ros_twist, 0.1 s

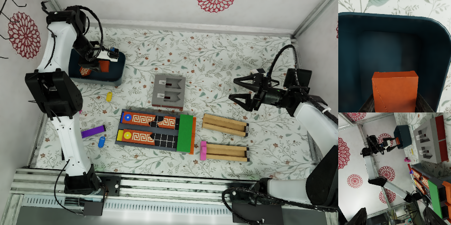R 332 -184 205, 23 96 -16, -29 -9 -95, 73. L 473 340 89, 2 -17 -99, -100 0 -2, 46. Camera 25 37 800, 34 0 -94, 5 -100 2

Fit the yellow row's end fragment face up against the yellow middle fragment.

right_twist: {linear: {x: -0.059, y: 0.065, z: 0.003}, angular: {x: -0.03, y: 0.02, z: -0.06}}
right_gripper: {position: 0.069}
left_twist: {linear: {x: -0.051, y: -0.069, z: 0.066}, angular: {x: -0.26, y: -0.19, z: -0.16}}
left_gripper: {position: 0.030}
